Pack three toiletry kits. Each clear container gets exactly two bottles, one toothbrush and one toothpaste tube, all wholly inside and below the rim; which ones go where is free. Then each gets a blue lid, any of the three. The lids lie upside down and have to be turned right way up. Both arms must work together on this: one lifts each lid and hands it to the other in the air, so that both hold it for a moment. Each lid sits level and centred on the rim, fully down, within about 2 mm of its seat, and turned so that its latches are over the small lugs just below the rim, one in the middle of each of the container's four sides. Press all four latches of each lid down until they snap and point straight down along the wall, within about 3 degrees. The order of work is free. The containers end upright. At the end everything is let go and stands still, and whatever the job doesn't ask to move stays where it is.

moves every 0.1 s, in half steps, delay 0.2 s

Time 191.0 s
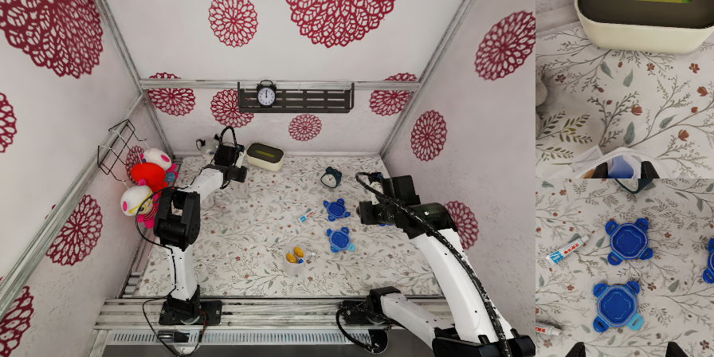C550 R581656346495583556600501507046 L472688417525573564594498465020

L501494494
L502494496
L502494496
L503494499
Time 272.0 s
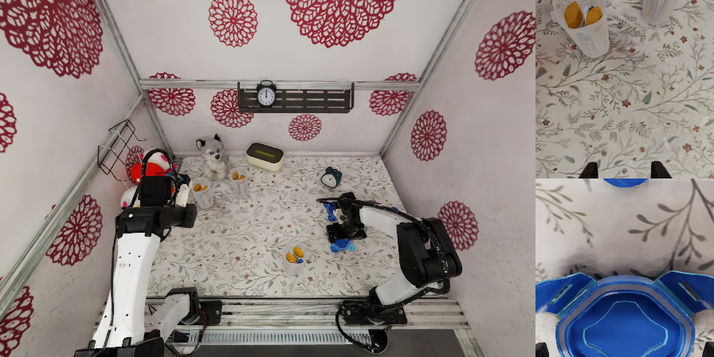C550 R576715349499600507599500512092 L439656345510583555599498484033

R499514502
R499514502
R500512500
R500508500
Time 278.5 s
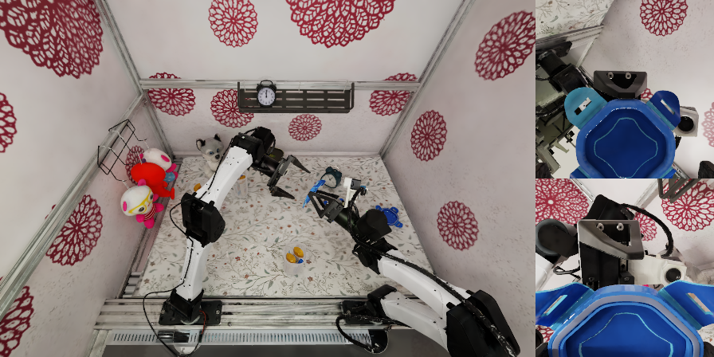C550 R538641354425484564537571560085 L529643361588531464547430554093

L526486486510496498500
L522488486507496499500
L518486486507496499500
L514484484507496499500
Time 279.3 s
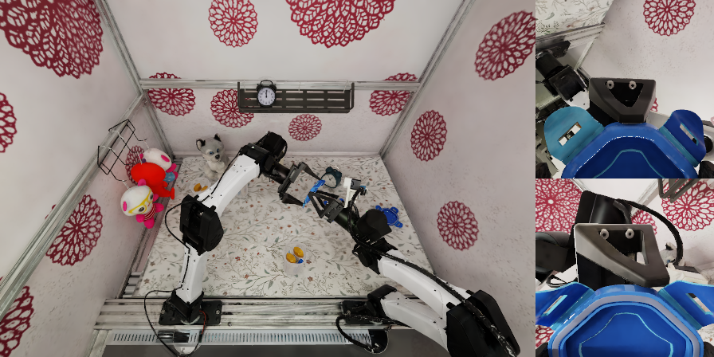C550 R538641354425484564537571560085 L536645357587532463548431554093

L499480488507498499500
L498480490507498499500
L497480492507498499500
L497480492507498499500
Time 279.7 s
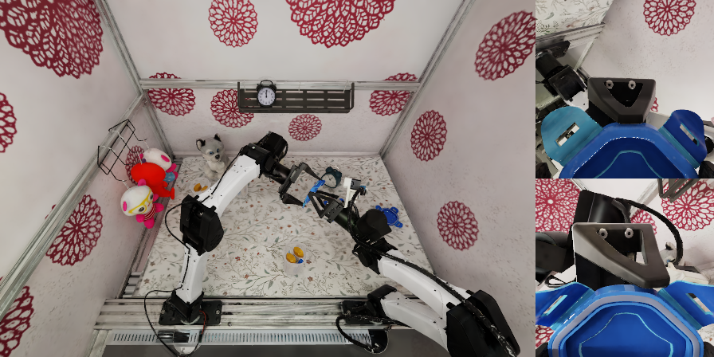C550 R538642354425484564537571560085 L537645356587532463548431554093

L496482494507498499500
L497488496
hold
L501504503
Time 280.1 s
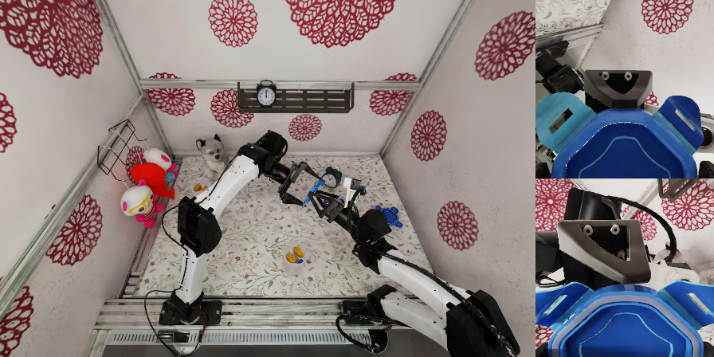C550 R538642354425484564537571560085 L537643355588532464547429553093

L501508503
L502506501
L502504501
hold
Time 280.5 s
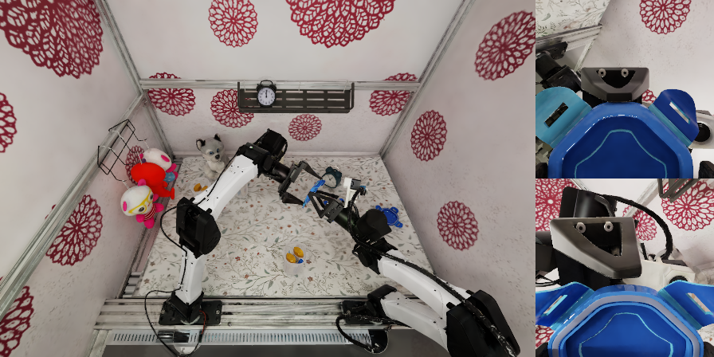C550 R538642354425484564537571560085 L536642355588533465547428552093

L500502500500500500485
L500502500500500500485
L500502500500500500492
L500500500498500499493
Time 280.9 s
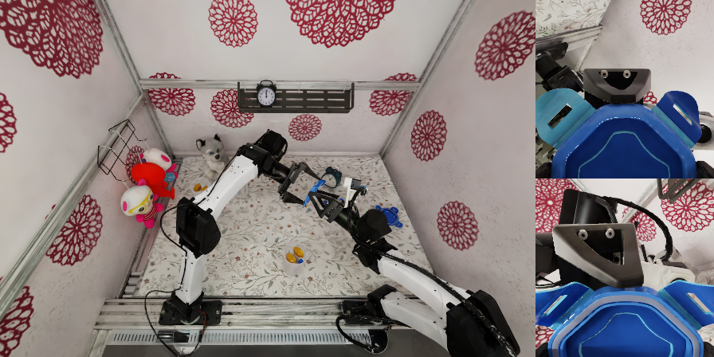C550 R538641354426484565537571560085 L536642355588533465547429552086

L500500500500500500493
L500500500500500500493
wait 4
R500500500500500500514
R500500500500500500509
R500500500500500500507
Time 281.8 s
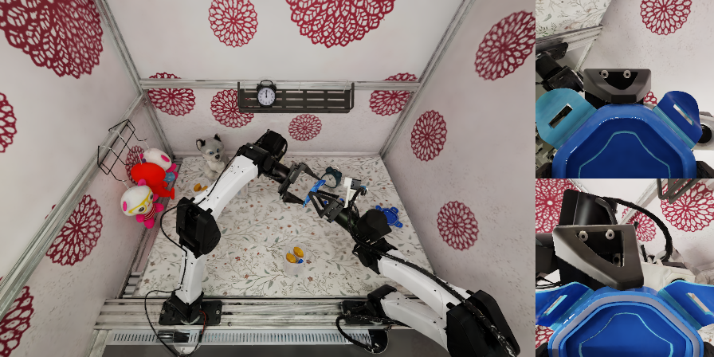C550 R538641354426484565537571560085 L536642355588533465547429552085

R498502499
R504506495498498499500 L500500500
R511512490496496498500 L499502502504502500490
R526524483492498494500 L490508513520502500490
R538536480488502492500 L480516524536500499504
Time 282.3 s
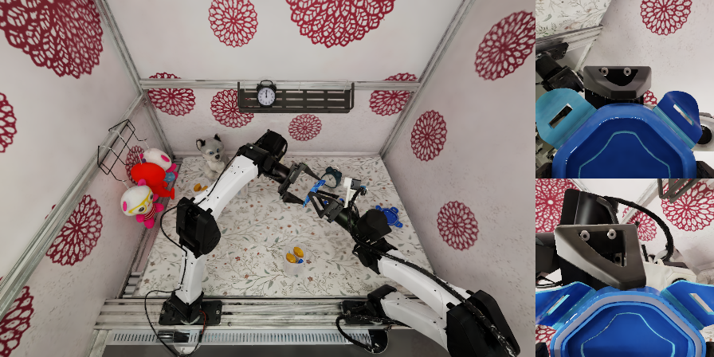C550 R538641354425484564537570561092 L536642355588533465547429552085

R551552495480512482500 L451526543566502505500
R557568516472522471500 L425534560591504508490
R561584540460532457500 L386530577616510517490
R562588556455538446500 L361532580629516525490
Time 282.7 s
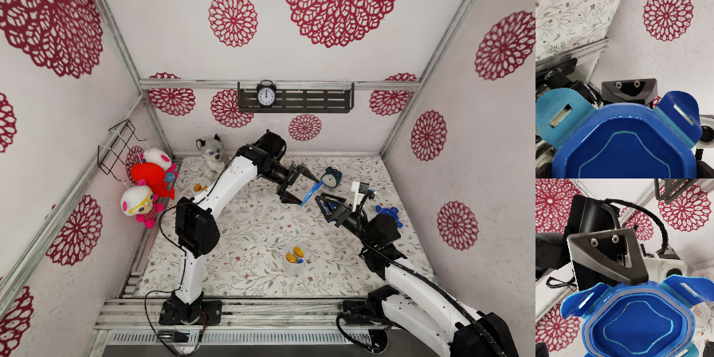C550 R544643351426487566541570559092 L534646358587539470549421538085

R568578554455540437500 L341534575628524538490
R576578545454540430500 L329540568623528549490
R585584520449534425500 L322542560608532557504
R592586501444530421500 L319544552598534564500
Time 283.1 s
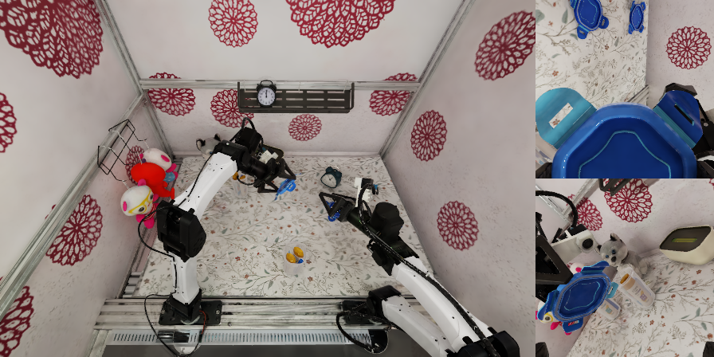C550 R551648357436509576561567543092 L517649369583556493556417496085

R599582473442524417500 L316542544581536567490
R601574450440518416500 L316542535569536570490
R604562429439512418500 L317542531554534569490
R607552413436508419500 L317544522541530568490
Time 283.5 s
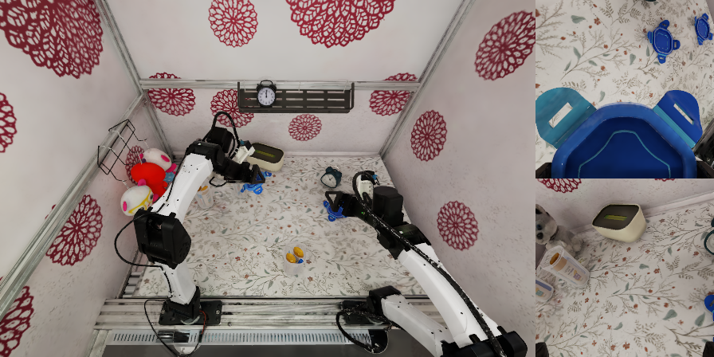C550 R562654360460548578588544519092 L486656379563576519573452452085

R596536413442504431500 L321546518527524561490
R585520414448502440500 L324548512516520556504
R564512435462502458500 L337546508506512545500
R546506453474502470500 L348550504496506536490
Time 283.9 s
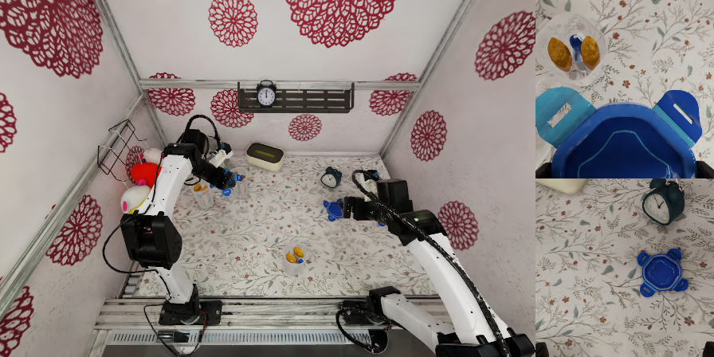C550 R574656352483574565599514510092 L458662384540587530577485438085

R531506472483504483500 L374554500490502526490
R519502487491504491500 L394558499485498517504
R514502493494504495500 L422550497486496511500
R513500495495504496500 L438540495488496507490
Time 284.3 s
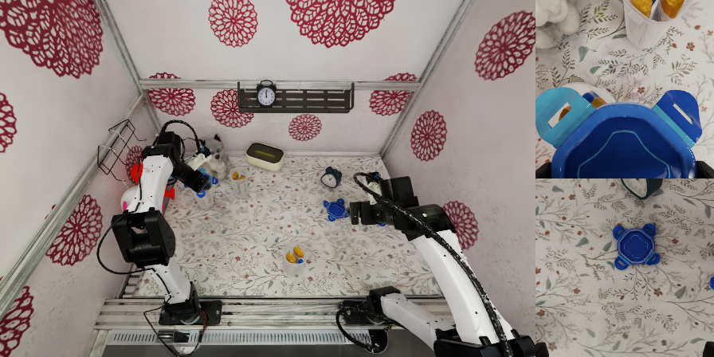C550 R579656347492581558599503510092 L437666385526591532579499439085

R513500495495506497500 L453532496489496504490
R511500494495506497500 L460530497490496502504
R511500494495506497500 L469526496490498502500
R511500494496506498500 L475522497491498500490
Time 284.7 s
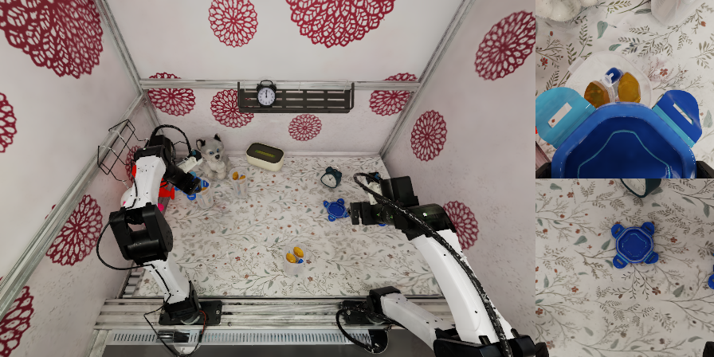C550 R579656347493582557599502510092 L426672385521593530582500442085

R509500495496504498500 L484518497493500501490
R506502496 L488514497493500501504
L490512498493500501500
L490512498493500501490
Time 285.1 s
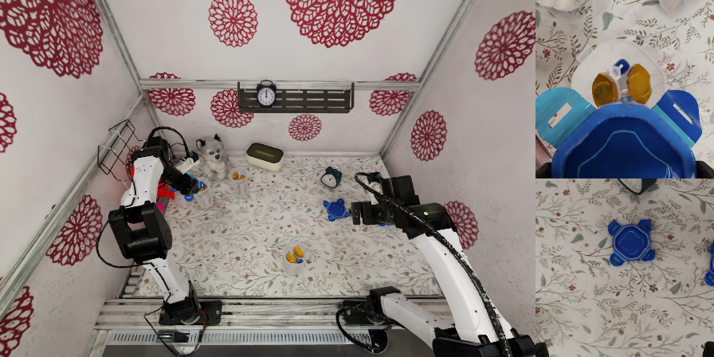C550 R580656347494582557600501509092 L424673385521594529582499443085

L492512498494500499490
L492510498496500500504
L494504499
L498498499499500502490
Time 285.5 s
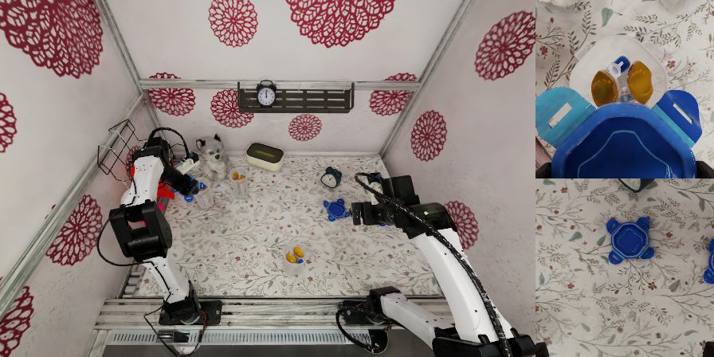C550 R581656346495583556600501508092 L423674385521594527582498443085

hold
L500500500500500500504
hold
L502502501500500500490
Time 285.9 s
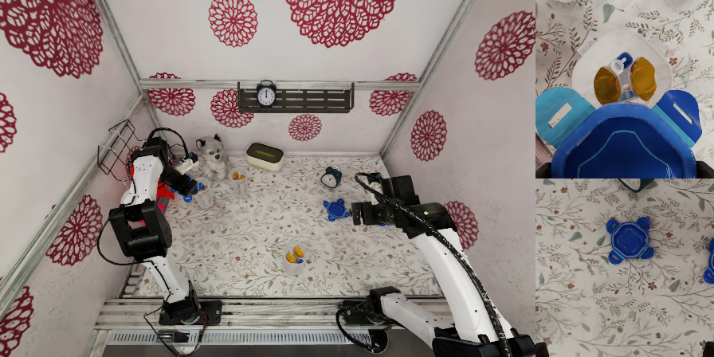C550 R581656346495583556600501508092 L422675385520594526583498444085

L506502505
L510502511498498499504
L517504526
L523502535500496500490
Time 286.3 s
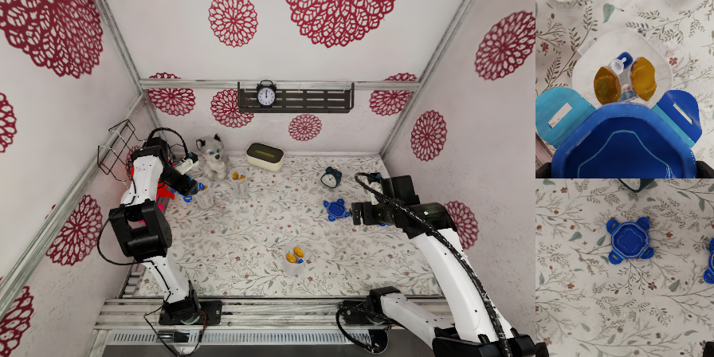C550 R581656346495583556600501508092 L422675385520594526582498444085

L534504545
L536506550503496499504
L531510548
L523516540503496499490
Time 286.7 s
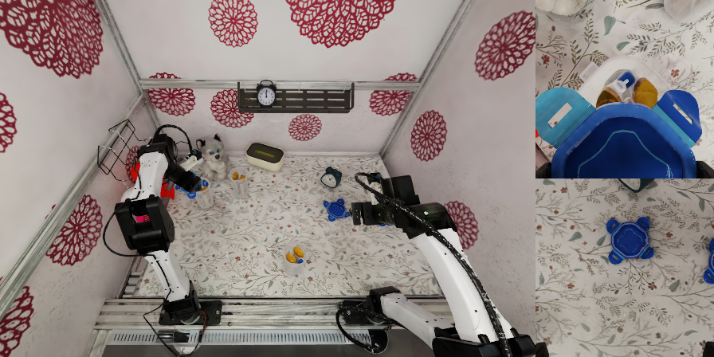C550 R581656346495583556600501508092 L426676391520595526582498443085

L513518528
L507520519504498500504
L504516511
L505518503500498500490
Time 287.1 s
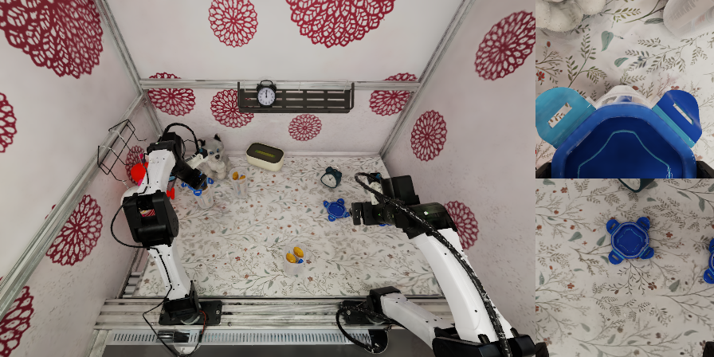C550 R581656346495583556600501508092 L429678395520595525582497443085

L504512500
L504506500503498499504
L505506503
L506506501501498498490
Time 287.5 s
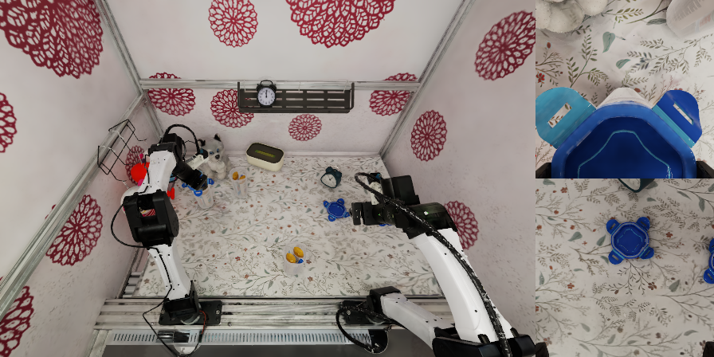C550 R581656346495583556600501508092 L429680396520595525582498443085

L505498503
L505498503503498499504
L505498503
L504498502503500499490
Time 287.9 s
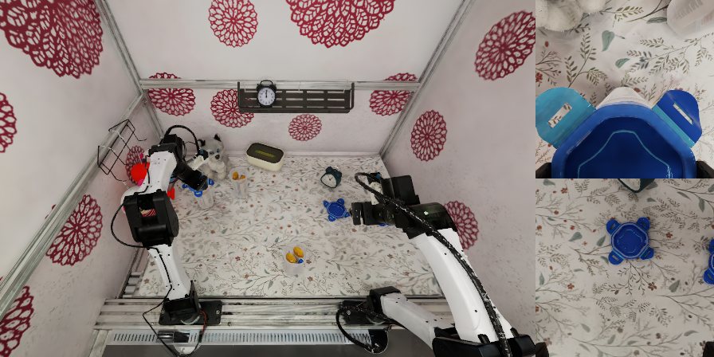C550 R581656346495583556600501508092 L429681396520595525582497443085

L504496500
L503494499502500501504
L503494499
L501494498500500500490
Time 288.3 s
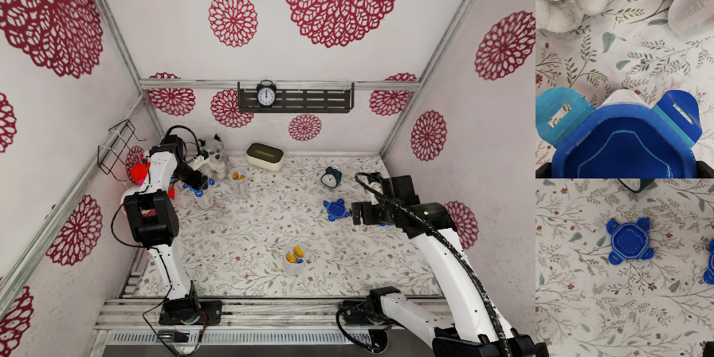C550 R581656346495583556600501508092 L429682396520595526583497444085

L498492499
L498492499502500501504
L498492499
L498492499502500501490
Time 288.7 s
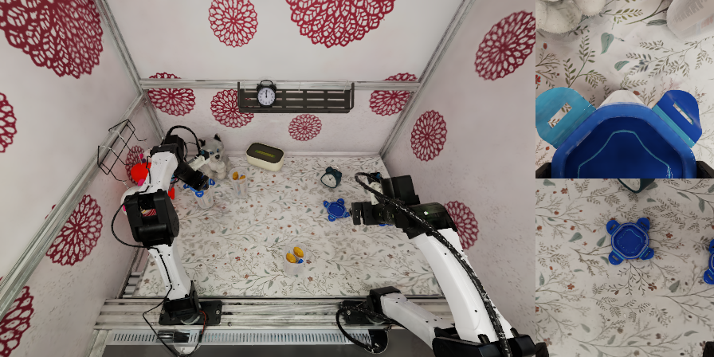C550 R581656346495583556600501508092 L430682396520595525583497444085

L498494499
L498496499500500500504
hold
L498500499500500500490
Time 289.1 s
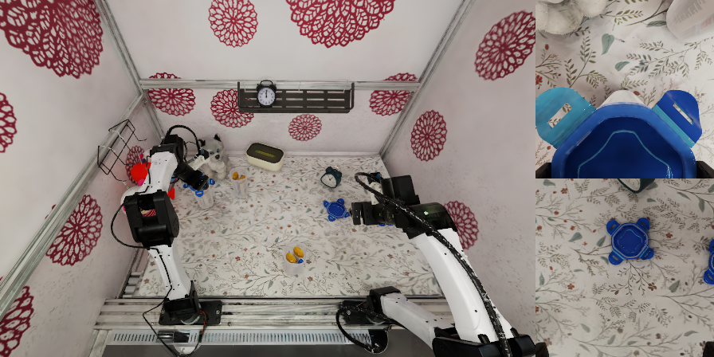C550 R581656346495583556600501508092 L430681396520594526583498444085

hold
L500500500500500500504
L501500503
L501504503502500501490
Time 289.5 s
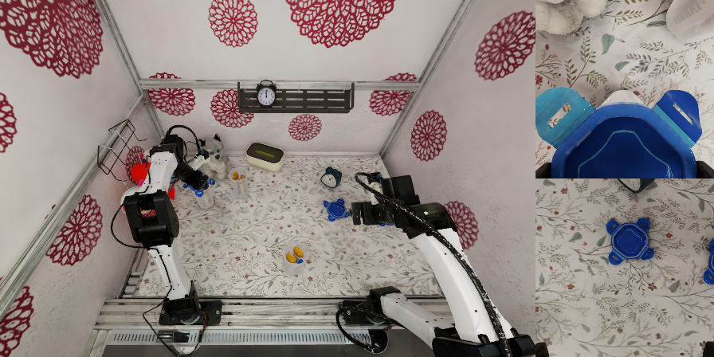C550 R581656346495583556600501508092 L430681396520594526583498444085

L501508503
L499512502502500501504
L499516502
L500516500500500500490
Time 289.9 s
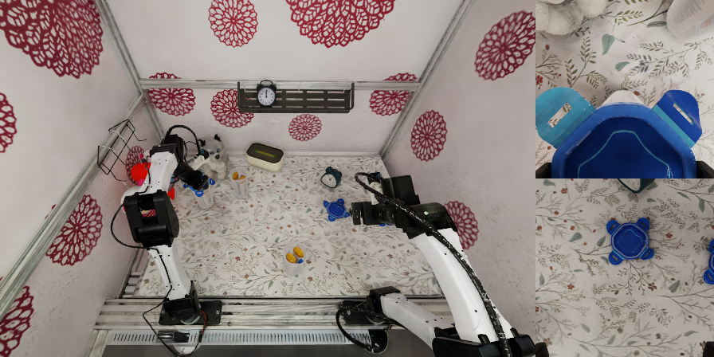C550 R581656346495583556600501508092 L430681396520594526583498444085

L500514500
L499510502500500500504
L500508500
L500508500500500500490
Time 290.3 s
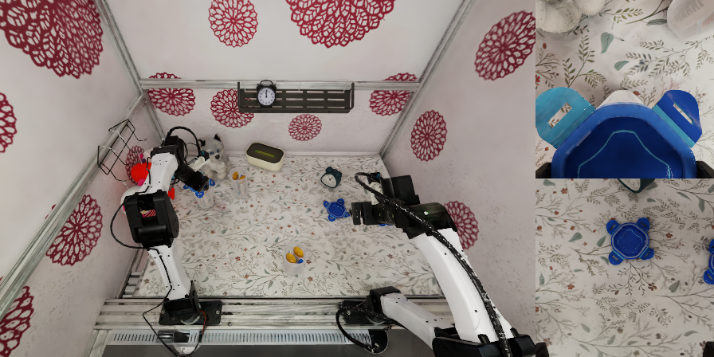C550 R581656346495583556600501508092 L430683396520594526583498444085

L500508500
L500508500500500500504
L500506500
L500506500500500500490
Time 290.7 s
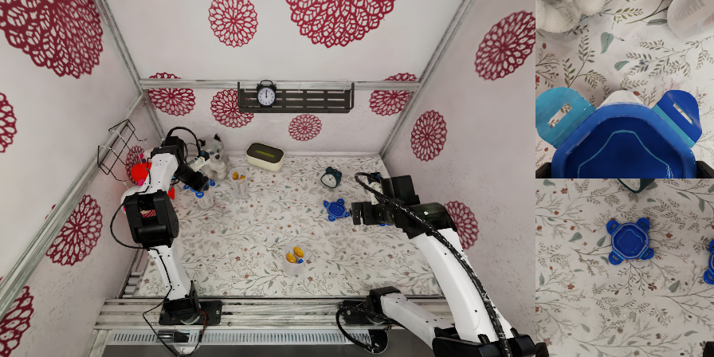C550 R581656346495583556600501508092 L430683396520594526583498444085

L500506500
L500506500498500499504
L500504500
L500504500498500499490
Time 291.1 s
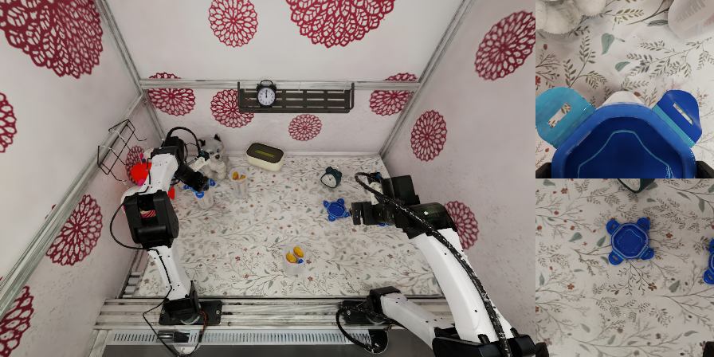C550 R581656346495583556600501508092 L430683396520594527583498444085

L500504500
L500504500498500499504
L500504500
L501504498498500499490
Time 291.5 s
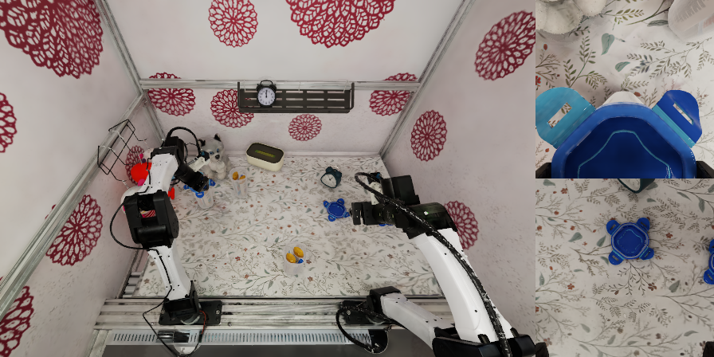C550 R581656346495583556600501508092 L430683396520594527583498444085

L500504500
L502504501498500499504
hold
L501504498498500499490
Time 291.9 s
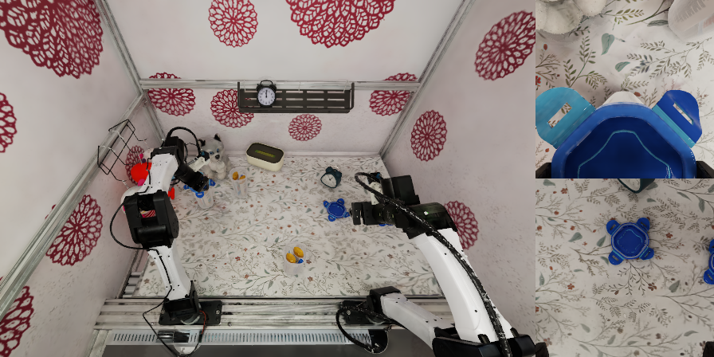C550 R581656346495583556600501508092 L430683396520594527583498444085

hold
L500504500498500499504
hold
L502502501498500499490
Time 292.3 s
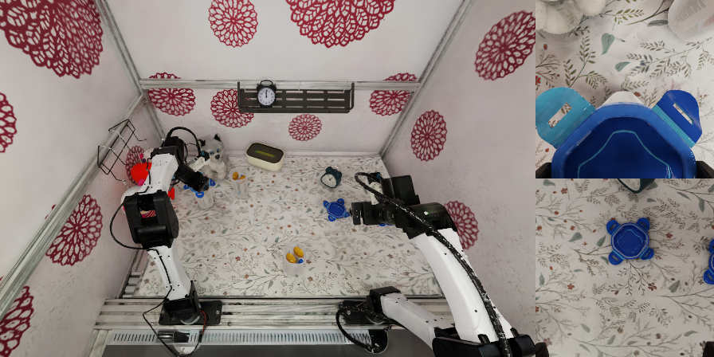C550 R581656346495583556600501508092 L430683396520594527583498444085

hold
L500504500500500500504
hold
L501502498500500500490
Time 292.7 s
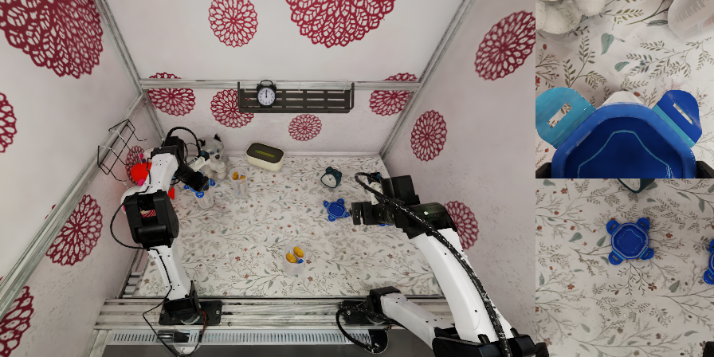C550 R581656346495583556600501508092 L430683396520594527583498444085

L501502498500500500514
L501504498500500500509
L500502500500500500507
L500502500
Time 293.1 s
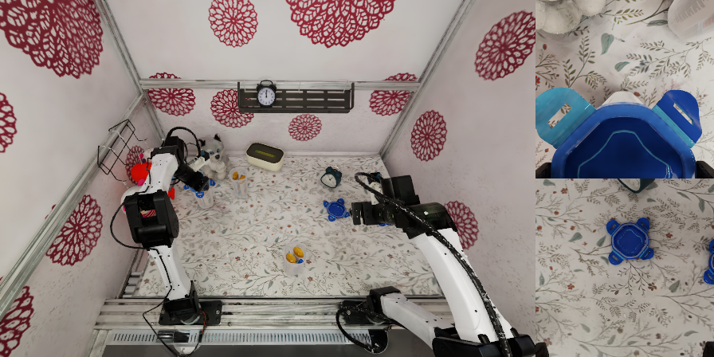C550 R581656346495583556600501508092 L430683396520594526583498444089

hold
hold
hold
hold
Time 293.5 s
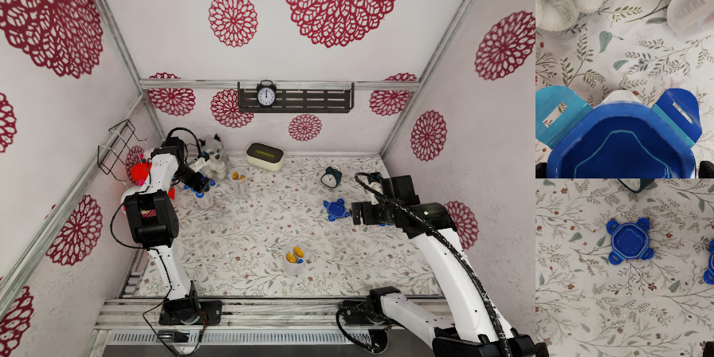C550 R581656346495583556600501508092 L430684396520594526583497444093

L499496502
L500496500500500500500
L502492496
L501486494496500498500
L500474496
L499462497498498499500
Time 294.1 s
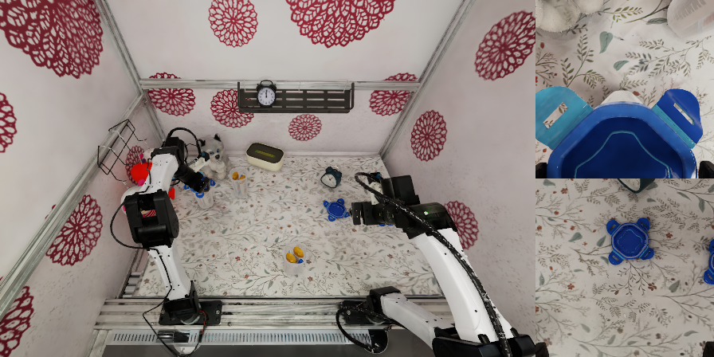C550 R581656346495583556600501508092 L430684396520594526583497444093

L499454506503490499500
L498454510507482499500
L492456512512462497500
L485452513521446497500
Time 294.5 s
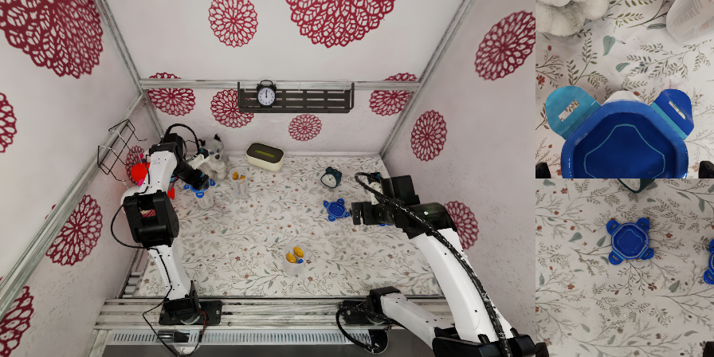C550 R581656346495583556600501508092 L430680396520594527583498444093

L483452503530432497500
L485448495536424495500
L489456490535432496500
L489468495532444497500
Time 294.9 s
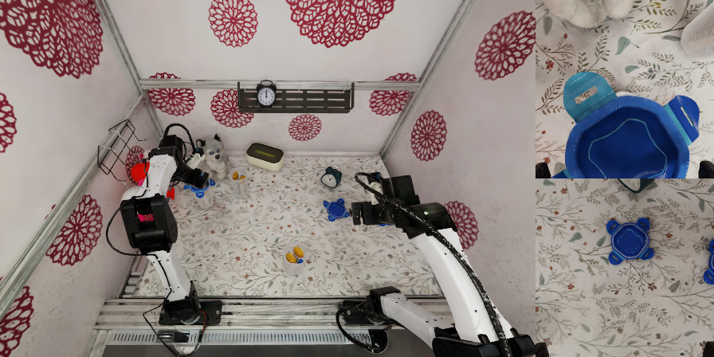C550 R581656346495583556600501508092 L429679396517593533593496463093

L492484498522462499500
L493492501516476503500
L494490504511488505500
L495486502508494506500
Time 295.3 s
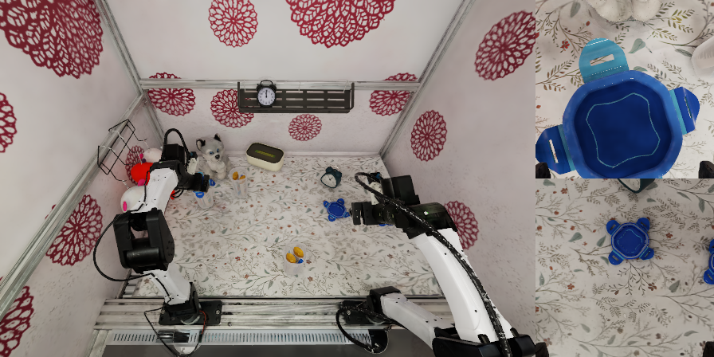C550 R581656346495583556600501508092 L429679390509589545599495490093

L494476504511496505500
L494474504511498505500
L494472504511498505500
L494472504508498506500
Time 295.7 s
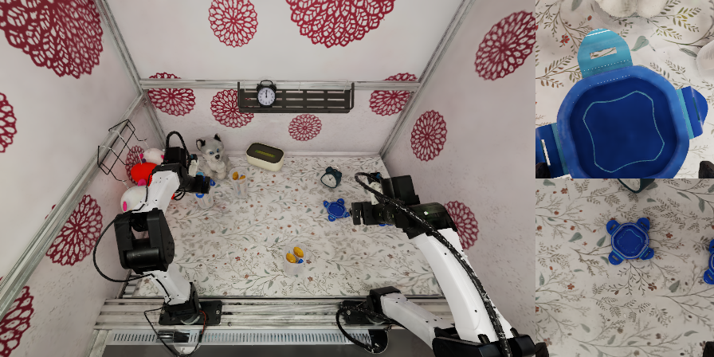C550 R581656346495583556600501508092 L429681390508589545600495493093

L494472504508498506500
L494472504508498506500
L496474505509498504500
L497480505507498503500
L497490505
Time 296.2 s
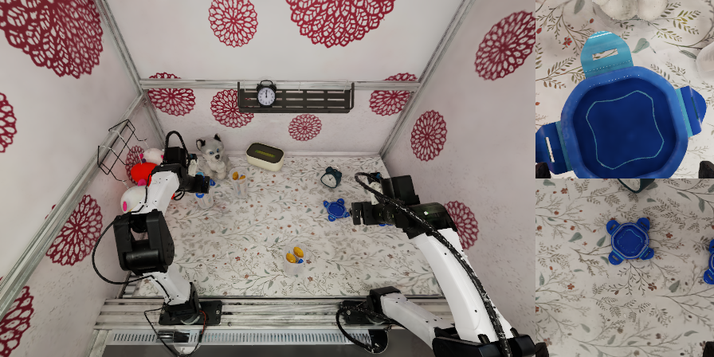C550 R581656346495583556600501508092 L429680390507588546600496493093

hold
hold
hold
hold
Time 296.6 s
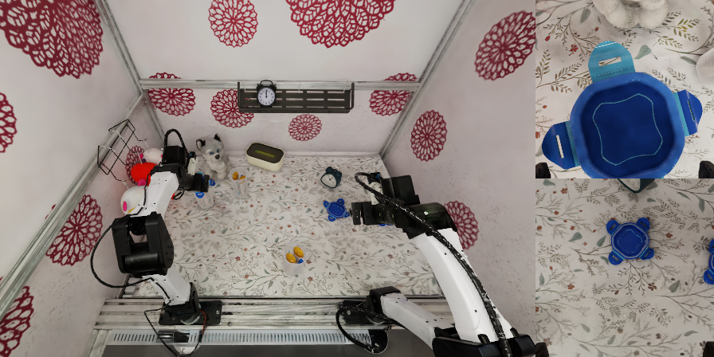C550 R581656346495583556600501508092 L428678390505587549600498493093

L501502503
L500504504
L499508506502500501500
L499512506
L499522506502498501500
L501532503
L502542501
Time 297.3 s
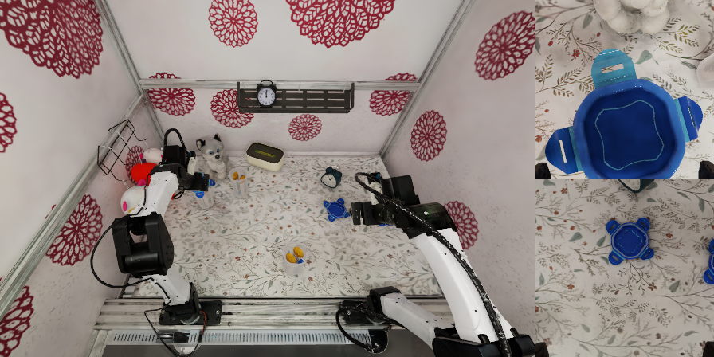C550 R581656346495583556600501508092 L428677391505586551600498494093

L502544501
L501546498
L502546496
L502542496496500500500
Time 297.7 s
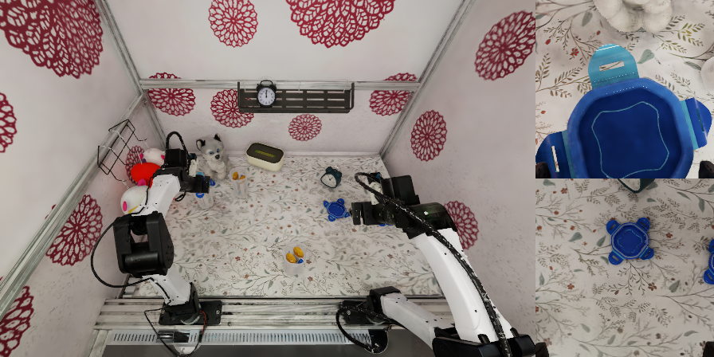C550 R581656346495583556600501508092 L428681391504586551600498495093

L501536494494500499500
L503530495494502499500
L502528492492502498500
L502528492492500498500
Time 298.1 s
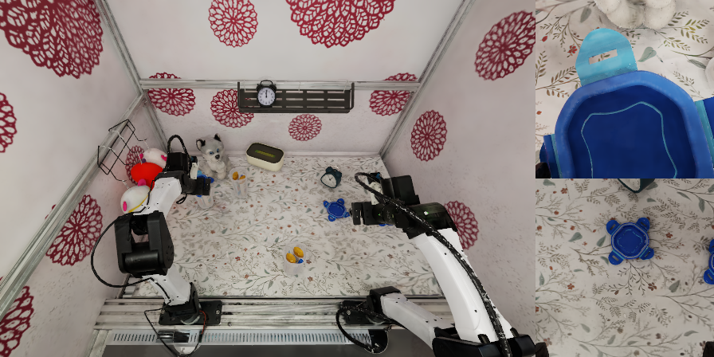C550 R581656346495583556600501508092 L428684391504585552600499495093

L502528492492500498500
L502528492492500498500
L502528492492500498500
L502526492492500498500
L501520494494500499500
